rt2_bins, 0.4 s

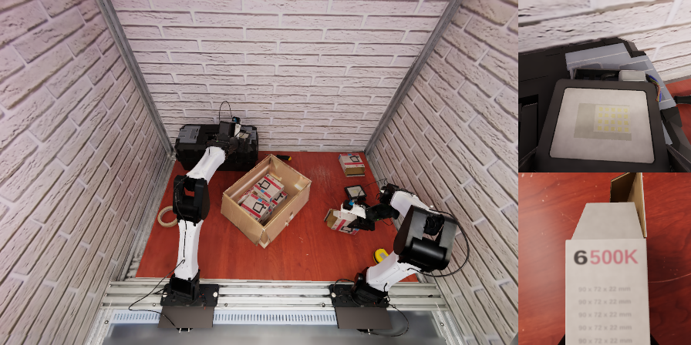R 268 -333 73, 13 47 -87, 96 -27 -1, 37. L 625 162 198, 79 -21 -57, -26 -97 0, 92. Camera -128 71 893, 63 -1 -78, 0 -100 2

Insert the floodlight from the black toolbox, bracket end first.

0 128 128 128 128 128 128 159 127 128 129 127 127 129 111
